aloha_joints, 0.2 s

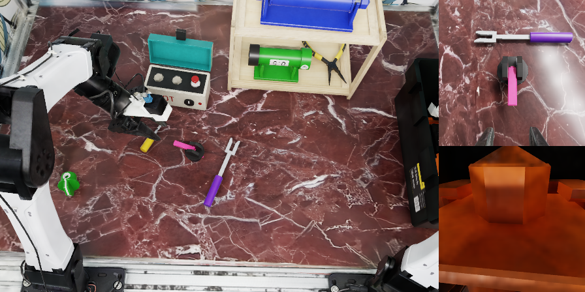R joints -31 108 72 -57 -6 -31, 288 -453 34, 0 11 -99, -1 -99 -11, 57. L joints -5 113 80 -66 44 107, 313 155 83, -22 -67 -71, -95 33 -2, 33. Camera -49 19 822, 41 0 -91, 2 -100 1
[-0.096, 1.976, 1.392, -1.152, 0.763, 1.864, 0.35, -0.533, 1.878, 1.259, -0.992, -0.112, -0.533, 0.61]

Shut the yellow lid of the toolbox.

[-0.096, 1.976, 1.392, -1.152, 0.763, 1.864, 0.36, -0.534, 1.857, 1.275, -1.013, -0.108, -0.535, 0.60]
